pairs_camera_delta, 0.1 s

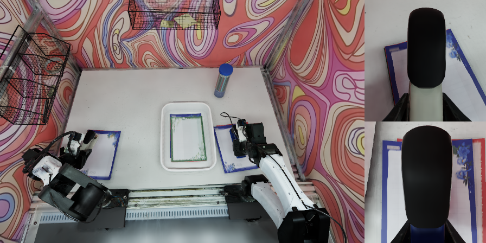R 256 107 894, -9 1 100, 99 -13 9, 38. L -425 126 859, 21 -26 94, 94 32 -12, 38. Camera 900, 1 -49 -87

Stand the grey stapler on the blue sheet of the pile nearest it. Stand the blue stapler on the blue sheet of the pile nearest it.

R: position x=+2 y=-1 z=+0 rotation rx=+0.6 ry=+0.8 rz=+0.3 grip=-18 | L: position x=+19 y=+6 z=+11 rotation rx=+2.5 ry=+5.0 rz=-0.4 grip=-17
